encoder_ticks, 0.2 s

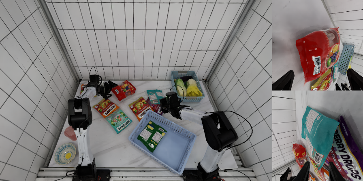R joints 22 105 59 5 1 92, 452 -122 77, 71 27 -64, -61 -21 -76, 35. L joints 3 131 101 -23 38 -47, 564 236 82, 51 -60 -62, 36 -50 79, 90. Camera -126 55 890, 65 0 -76, 0 -100 0
2301,3238,2723,2107,2063,3097,35,2087,3536,3202,1786,2484,1508,90

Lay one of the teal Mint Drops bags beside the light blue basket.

2302,3265,2712,2107,2074,3103,36,2082,3565,3211,1765,2492,1502,90
